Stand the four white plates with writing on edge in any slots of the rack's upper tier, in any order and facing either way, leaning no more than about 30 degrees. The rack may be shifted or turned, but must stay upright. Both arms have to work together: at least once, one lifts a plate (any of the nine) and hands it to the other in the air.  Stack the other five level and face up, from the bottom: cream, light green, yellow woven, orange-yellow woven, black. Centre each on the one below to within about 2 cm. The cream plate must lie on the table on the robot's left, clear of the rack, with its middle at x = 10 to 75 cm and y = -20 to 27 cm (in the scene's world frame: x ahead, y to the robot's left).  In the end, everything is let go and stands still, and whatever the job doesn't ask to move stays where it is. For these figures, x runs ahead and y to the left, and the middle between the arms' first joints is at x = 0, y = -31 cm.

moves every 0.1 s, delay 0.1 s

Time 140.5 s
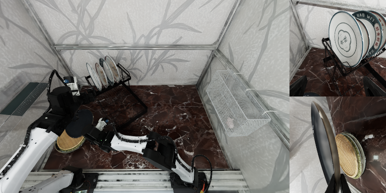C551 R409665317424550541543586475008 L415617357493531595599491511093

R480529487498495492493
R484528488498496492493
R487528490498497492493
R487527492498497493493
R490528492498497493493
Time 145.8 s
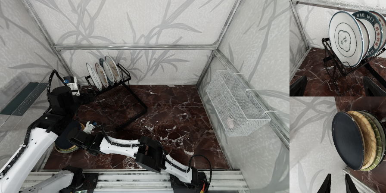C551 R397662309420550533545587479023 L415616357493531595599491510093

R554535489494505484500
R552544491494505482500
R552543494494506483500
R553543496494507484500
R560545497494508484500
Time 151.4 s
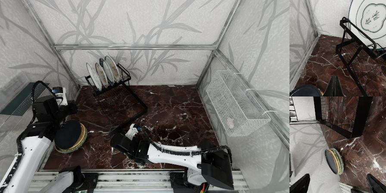C551 R458658311442556559539583460094 L396632347490546588599493515000

L479526488504503502500
L480524488507502503500
L479523488508502503500
L480522488509502503500
L480520488510501504500
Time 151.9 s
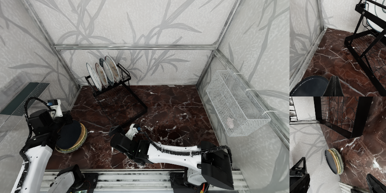C551 R458658311442556559539583460094 L385646339487545588598492518000

L481519486510501504500
L482518485510501505500
L481517485509501505500
L482518484508501505500
L482518484507501505500
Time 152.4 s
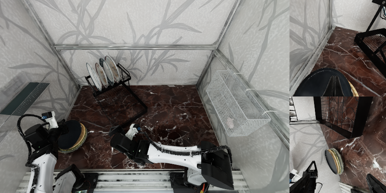C551 R458658311442556559539583460094 L375658331481538590597491524000

L479518484504502505500
L477517485501503505500
L478516488499504505500
L477519491494505503500
L474519493491506502500
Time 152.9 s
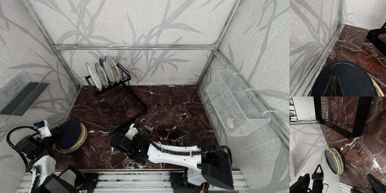C551 R458658311442556559539583460094 L364666323475538589595492530000

L468515494490506503500
L463512497488506503500
L464516498487507502500
L469518499486507500500
L481524499489506500500
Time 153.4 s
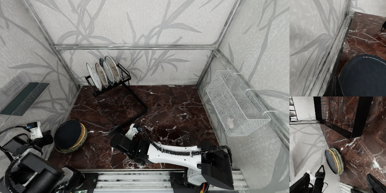C551 R458658311442556559539583460094 L349673321477551583596497528000

L493529498493505499500
L503530497495503499500
L506527496497501500500
L512520496
L515513497
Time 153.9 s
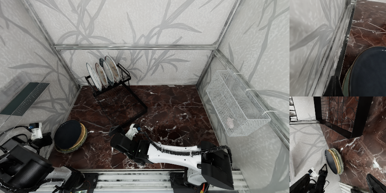C551 R458658311442556559539583460094 L346681320481558579597498525000

L516507498
L517501499
L516501499
L515503498
L512506498
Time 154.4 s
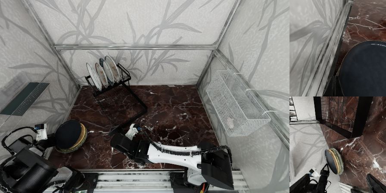C551 R458658311442556559539583460094 L352682320479557579597501524000

L509507498499500497500
L503505498499500497500
L500502498499500497500
L501490499501501497500
L501479499502502497500
L517475501502504498500
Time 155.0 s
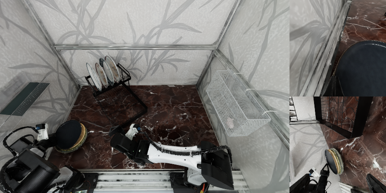C551 R458658311442556559539583460094 L353681320480558579597501524000

L531477501501506497500
L544489500498508495500
L549501499496508493500
L550511497493506492500
L550517494491505492500
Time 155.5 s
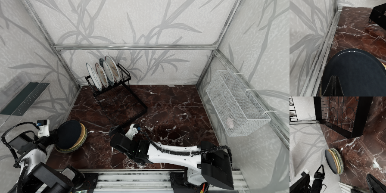C551 R458658311442556559539583460094 L363670321484555582599504516000

L548517493490504492500
L545517492490503493500
L545517491490502494500
L544517491489502494500
L543516490488502495500
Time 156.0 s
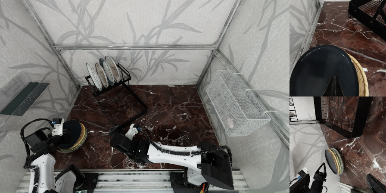C551 R458658311442556559539583460094 L383670322495560580600503504000

L540516490488501495500
L535516490488500496500
L523514490490497497500
L516513491491496498500
L512510492493496498500
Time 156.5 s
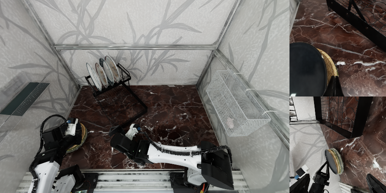C551 R458658311442556559539583460094 L400672321504566575600501494000

L512509494494498499500
L510507495495498499500
L508506496495498499500
L506504497496497499500
L505503497497498500500
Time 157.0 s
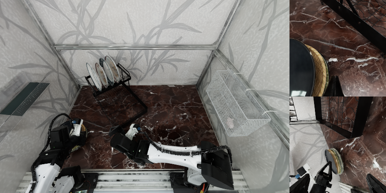C551 R458658311442556559539583460094 L406674319506570571600500492000

L505502498497498500500
L505501498
L504500499
hold
L498499500
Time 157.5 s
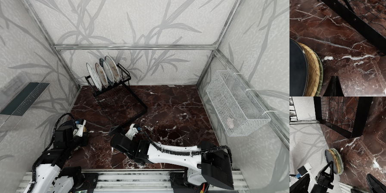C551 R458658311442556559539583460094 L410675319507572569600500491000

L497499500
L498499501
L498498501
L498499500
L499499500
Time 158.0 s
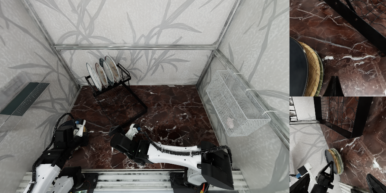C551 R458658311442556559539583460094 L409675319505572569600500493000

L499499501
hold
hold
hold
hold
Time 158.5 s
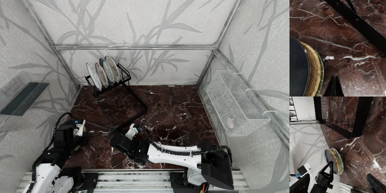C551 R458658311442556559539583460094 L409674319505572569600500494000

hold
L499504501
L498508502
L496522506
L495536509
L493548510
L496535509501503500500
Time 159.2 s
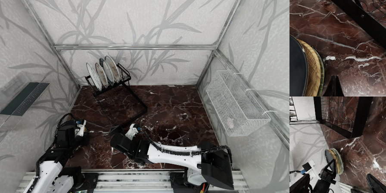C551 R458658311442556559539583460094 L407682320503574567600499496000

L497514510505504500500
L497500511507504500500
L493498508506504500500
L491503503503504500500
L489504500502504500500
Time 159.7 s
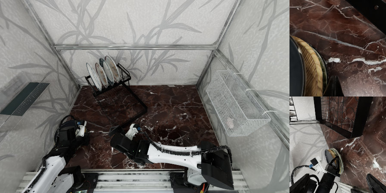C551 R458658311442556559539583460094 L404687323503573568600499497000

L490505500501505500500
L494504499501505501500
L495504499500504502500
L498503499501504502500
L498504498
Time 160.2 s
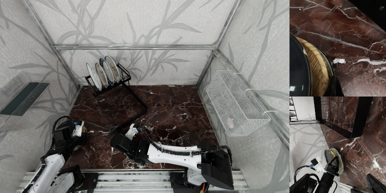C551 R458658311442556559539583460094 L401688323506572569600497494000

L501498498
L504492498
L502480498
L499468499
L487471498
